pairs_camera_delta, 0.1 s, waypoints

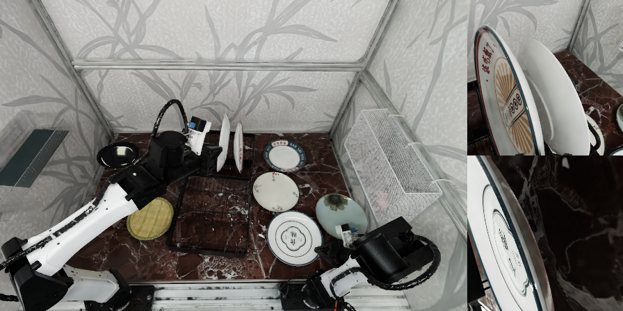R 300 336 820, -67 9 74, 56 72 42, 5. L -53 -19 681, 61 -34 71, 79 34 -51, 23. Camera 887, 1 -63 -78

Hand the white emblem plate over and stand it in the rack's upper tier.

R: position x=-34 y=-34 z=-50 rotation rx=+3.9 ry=+3.3 rz=+0.1 grip=-5 | L: position x=-30 y=+53 z=-30 rotation rx=+0.3 ry=-6.0 rz=+9.4 grip=+1
